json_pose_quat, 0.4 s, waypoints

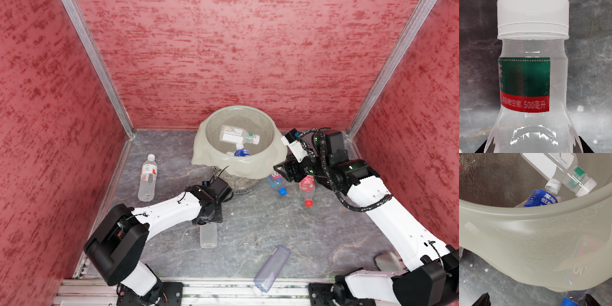R 341 -121 270, 55 56 -62, 68 -73 -6, 60. L 249 134 55, 26 2 -96, 7 -100 0, 56. Camera -112 55 880, 63 0 -78, 1 -100 0
{"right": {"position": [0.341, -0.121, 0.270], "rotation": [0.185, -0.844, -0.315, -0.393], "gripper": 0.060}, "left": {"position": [0.249, 0.134, 0.055], "rotation": [0.004, -0.990, -0.034, -0.133], "gripper": 0.056}}

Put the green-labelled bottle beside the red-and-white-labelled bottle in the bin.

{"right": {"position": [0.334, -0.147, 0.242], "rotation": [0.166, -0.871, -0.248, -0.391], "gripper": 0.059}, "left": {"position": [0.252, 0.142, 0.117], "rotation": [-0.010, -0.983, -0.049, -0.175], "gripper": 0.015}}
